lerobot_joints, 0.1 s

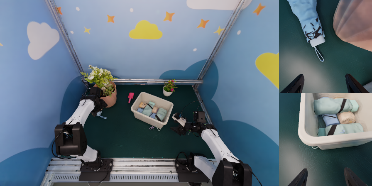R joints -5 58 33 -37 -43 -52, 230 -213 124, 41 64 -65, 84 -54 -1, 60. L joints 3 86 68 -50 -5 -44, 340 336 144, 36 11 -93, 70 -68 19, 73. Camera -140 40 882, 66 -1 -75, 1 -100 1
{"right_j1.pos": -5.5, "right_j2.pos": 58.4, "right_j3.pos": 32.9, "right_j4.pos": -36.6, "right_j5.pos": -42.5, "right_j6.pos": -52.5, "right_grip.pos": 65, "left_j1.pos": 2.9, "left_j2.pos": 86.5, "left_j3.pos": 68.3, "left_j4.pos": -50.2, "left_j5.pos": -5.2, "left_j6.pos": -44.1, "left_grip.pos": 78}

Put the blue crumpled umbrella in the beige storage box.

{"right_j1.pos": -5.5, "right_j2.pos": 58.4, "right_j3.pos": 32.9, "right_j4.pos": -36.6, "right_j5.pos": -42.5, "right_j6.pos": -52.5, "right_grip.pos": 65, "left_j1.pos": 9.5, "left_j2.pos": 91.6, "left_j3.pos": 67.3, "left_j4.pos": -43.1, "left_j5.pos": -6.5, "left_j6.pos": -44.6, "left_grip.pos": 79}
